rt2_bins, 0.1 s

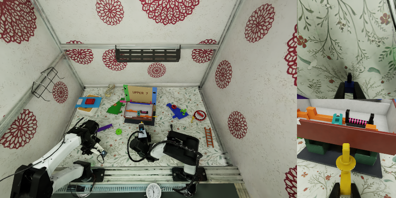R 262 -22 76, 95 8 -30, 9 -99 4, 12. L 138 278 57, 1 1 -100, -86 50 0, 11. Camera -130 -64 879, 64 0 -77, -1 -100 0

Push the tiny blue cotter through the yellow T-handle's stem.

0 128 128 128 128 128 128 254 128 128 128 128 128 128 255
